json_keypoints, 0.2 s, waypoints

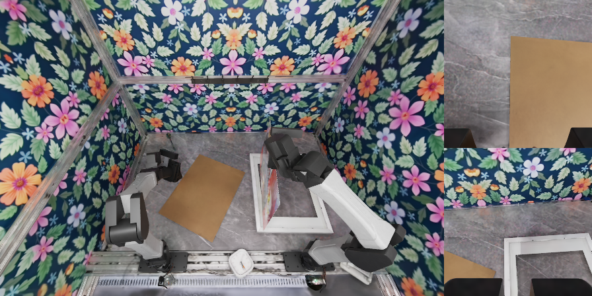R 299 -146 330, 83 -7 -56, -9 -100 -1, 1. L 376 286 68, 59 -41 -70, -45 -88 14, 29. Camera -103 47 903, 63 1 -78, 0 -100 -1
{"right": {"points": [199.7, -137.4, 396.6, 299.9, -136.1, 329.8, 298.0, -156.6, 329.7]}, "left": {"points": [305.8, 334.9, 151.5, 365.4, 264.2, 71.1, 387.3, 307.9, 64.1]}}

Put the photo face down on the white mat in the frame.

{"right": {"points": [213.9, -177.6, 386.5, 312.8, -202.3, 322.5, 311.9, -220.3, 331.2]}, "left": {"points": [305.7, 334.9, 151.2, 364.7, 263.4, 71.0, 387.2, 307.6, 63.8]}}
